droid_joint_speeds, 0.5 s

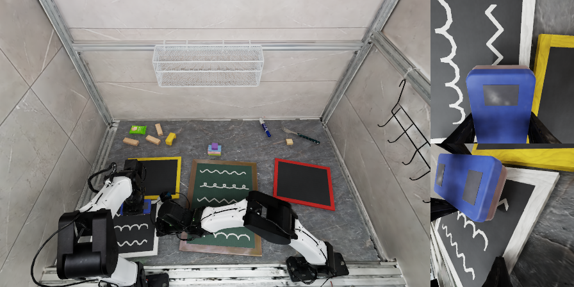R joints 70 132 84 6 0 54, 203 251 21, 25 70 -67, 36 -71 -61, 0. L joints -2 88 52 -48 -10 -90, 271 329 57, 8 17 -98, 100 -1 8, 53. Camera -111 69 898, 62 -7 -78, -11 -99 1

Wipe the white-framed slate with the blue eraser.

[0.00, 0.00, 0.00, 0.01, 0.00, 0.00, 1.00, 0.00, -0.01, -0.01, 0.01, 0.00, 0.00, 0.58]
